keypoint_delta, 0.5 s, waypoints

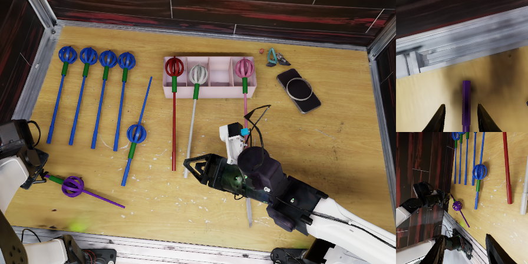R 4 654 203, -81 44 40, 51 86 7, 50. L -465 814 238, -48 86 16, 34 1 94, 39. Camera 846, 2 92 40, 100 -2 0

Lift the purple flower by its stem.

R500500500497496499502503500 L500519502507501508501502501
